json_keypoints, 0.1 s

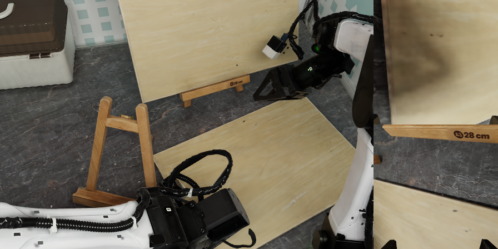R 381 -296 98, 18 68 -71, 35 -72 -61, 66. L 105 -95 54, 30 -36 -88, 26 -86 44, 88. Camera -118 -2 728, 58 -12 -81, -20 -98 0
{"right": {"points": [359.6, -378.0, 182.6, 365.9, -265.0, 123.8, 395.8, -327.0, 71.4]}, "left": {"points": [69.1, -51.4, 160.0, 118.9, -141.2, 77.8, 90.8, -48.5, 30.3]}}

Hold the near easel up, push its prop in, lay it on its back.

{"right": {"points": [360.6, -331.1, 171.3, 368.6, -211.5, 131.9, 402.0, -257.0, 78.1]}, "left": {"points": [66.1, -41.2, 170.0, 111.8, -120.3, 75.2, 86.1, -20.8, 41.5]}}
